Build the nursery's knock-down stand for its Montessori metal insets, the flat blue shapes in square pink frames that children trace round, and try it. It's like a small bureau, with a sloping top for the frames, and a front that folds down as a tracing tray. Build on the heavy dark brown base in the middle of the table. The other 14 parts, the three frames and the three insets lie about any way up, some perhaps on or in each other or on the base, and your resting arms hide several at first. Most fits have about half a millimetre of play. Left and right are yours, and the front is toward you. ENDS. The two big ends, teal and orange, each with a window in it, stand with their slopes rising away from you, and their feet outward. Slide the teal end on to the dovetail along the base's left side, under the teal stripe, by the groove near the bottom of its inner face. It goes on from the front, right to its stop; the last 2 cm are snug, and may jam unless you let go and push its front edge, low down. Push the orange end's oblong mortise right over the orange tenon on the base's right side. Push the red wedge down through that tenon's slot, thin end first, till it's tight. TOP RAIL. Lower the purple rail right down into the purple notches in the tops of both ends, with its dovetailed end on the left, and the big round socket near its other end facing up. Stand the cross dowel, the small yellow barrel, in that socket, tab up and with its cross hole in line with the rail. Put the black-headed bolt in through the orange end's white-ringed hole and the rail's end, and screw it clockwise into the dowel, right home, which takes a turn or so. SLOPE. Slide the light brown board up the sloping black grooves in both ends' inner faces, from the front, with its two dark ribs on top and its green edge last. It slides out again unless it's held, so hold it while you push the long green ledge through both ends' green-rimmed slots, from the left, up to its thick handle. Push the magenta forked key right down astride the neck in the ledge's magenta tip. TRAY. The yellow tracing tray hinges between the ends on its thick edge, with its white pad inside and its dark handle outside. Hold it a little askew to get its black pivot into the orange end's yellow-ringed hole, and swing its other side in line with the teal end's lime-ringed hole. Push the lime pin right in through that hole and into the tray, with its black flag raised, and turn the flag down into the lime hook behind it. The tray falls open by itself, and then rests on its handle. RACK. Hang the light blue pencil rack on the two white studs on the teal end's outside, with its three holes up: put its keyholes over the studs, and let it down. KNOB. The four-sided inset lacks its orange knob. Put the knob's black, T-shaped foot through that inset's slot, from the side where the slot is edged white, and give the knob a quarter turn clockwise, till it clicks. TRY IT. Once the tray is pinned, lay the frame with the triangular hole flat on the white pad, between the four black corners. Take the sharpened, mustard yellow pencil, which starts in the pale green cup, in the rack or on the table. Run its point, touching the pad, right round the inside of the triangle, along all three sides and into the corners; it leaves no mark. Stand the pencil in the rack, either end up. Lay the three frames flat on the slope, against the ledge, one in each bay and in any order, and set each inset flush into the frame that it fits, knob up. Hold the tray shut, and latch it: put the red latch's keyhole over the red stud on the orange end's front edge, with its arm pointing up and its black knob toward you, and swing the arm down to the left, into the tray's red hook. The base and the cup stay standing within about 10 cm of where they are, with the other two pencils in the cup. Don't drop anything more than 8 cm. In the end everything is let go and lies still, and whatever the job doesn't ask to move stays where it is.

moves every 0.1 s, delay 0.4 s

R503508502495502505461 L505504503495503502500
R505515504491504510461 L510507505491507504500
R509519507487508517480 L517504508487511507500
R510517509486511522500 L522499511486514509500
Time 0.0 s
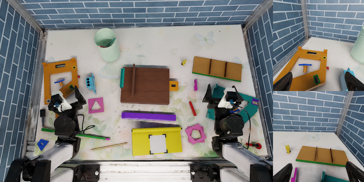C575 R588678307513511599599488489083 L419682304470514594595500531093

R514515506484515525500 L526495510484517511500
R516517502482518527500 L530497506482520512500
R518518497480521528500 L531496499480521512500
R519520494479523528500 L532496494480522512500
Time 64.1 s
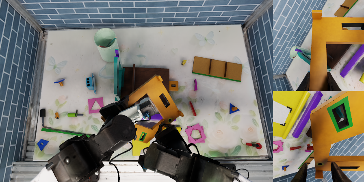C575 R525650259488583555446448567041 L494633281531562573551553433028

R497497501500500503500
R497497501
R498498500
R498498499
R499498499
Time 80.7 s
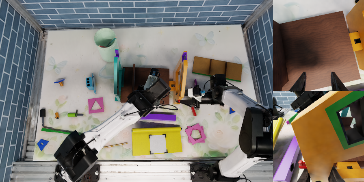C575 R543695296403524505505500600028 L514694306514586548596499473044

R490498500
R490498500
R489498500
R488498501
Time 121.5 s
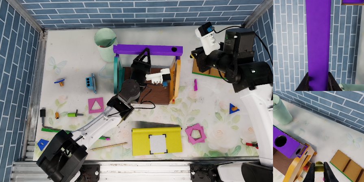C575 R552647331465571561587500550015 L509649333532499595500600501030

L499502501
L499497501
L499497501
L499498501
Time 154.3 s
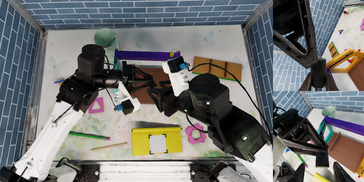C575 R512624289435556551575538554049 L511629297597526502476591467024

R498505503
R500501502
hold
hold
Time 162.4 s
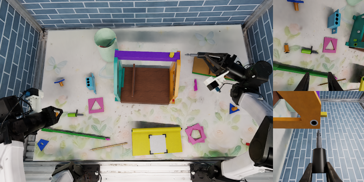C575 R567660333415501553498400498023 L415674276520591537589467533033

R498513498497500501490 L457531476480456503500
R498512498497500501490 L459530477481459504500
R498512499496500501490 L465524479485466505500
R499509500497500501490 L470520481487471505500
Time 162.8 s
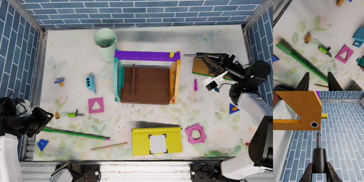C575 R566660333415501553498400498023 L403682271509597524563476573033

R499505501 L477515484489478505500
R500503500 L482513485490483505500
L486510487492488505500
L488508488493490504500
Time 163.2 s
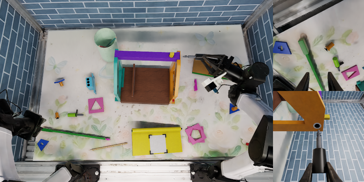C575 R566663333415501553498400499023 L392690266503599511531489594033

L490508489493492504500
L491508490493494503500
L492507491494496503500
L493505491495497503500
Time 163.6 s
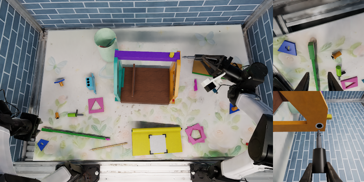C575 R566663333415502553498400500023 L389691265501600508520492598033

L494504492495498504500
L495504493495498504500
L495504493495498504500
L495504493495499504500
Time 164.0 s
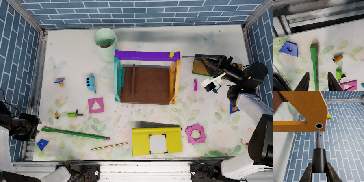C575 R566663333415501553498400500023 L388693264501600506517494598033

L497504494496499503500
L499503495497500501500
L501503496
L501503497
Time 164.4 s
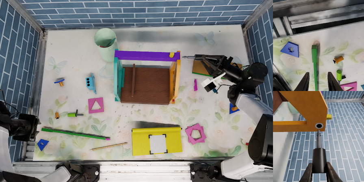C575 R566663333415501553498400500023 L387693263498600504515496599033

L502502498
L502501499
hold
hold
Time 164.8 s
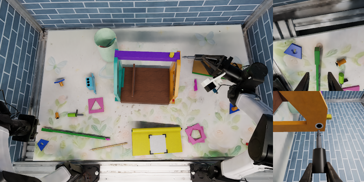C575 R566663333415501553498400500023 L387693262497600502515498599033

R497499499
R493498497
R493498497
R495496498
R499493500
R501492500
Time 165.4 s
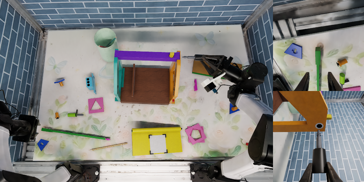C575 R565664332415502553499400501023 L387694262498600502515498599033

R501492500
R500493500
R500493499
R500495500
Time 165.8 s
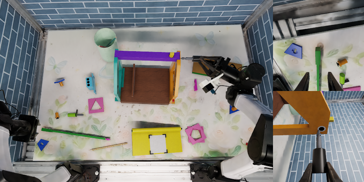C575 R564665332415502553499400502023 L387694262498600502515498599033

R500497500
hold
hold
hold
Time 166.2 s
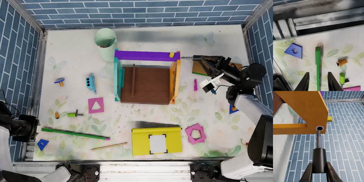C575 R564663332415502553498400500023 L387694262498600502515498599033

R498500500
R496501501
R494501501
R493501500
R493501500
R493501500
R493501500
R493501499
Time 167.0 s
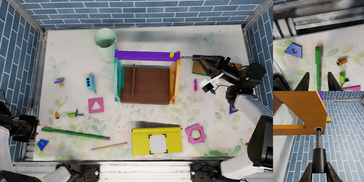C575 R562663332415502553498400500023 L387694262498600502515498599033

R493501499
R493501498
R492501499
R491501499
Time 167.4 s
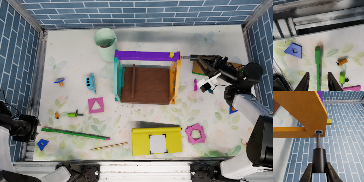C575 R560663332415502553498400500023 L387694262498600502515498599033

R492501499
R492501499
R492502499
R492502499
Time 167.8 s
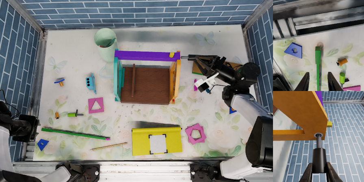C575 R558663332415502553498400500023 L387694262498600502515498599033

R490501499
R491501499
R493501499
R493501499
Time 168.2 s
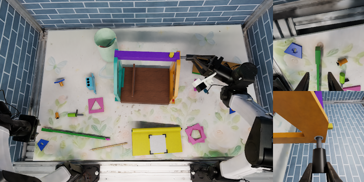C575 R556663332415502553498400500023 L387694262498600502515498599033

R492501499
R492501499
R492501499
R492501499
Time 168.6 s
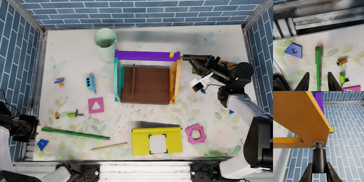C575 R553663332415502553498400500023 L387694262498600502515498599033

R495501499
R496501499
R496501499
R496501499
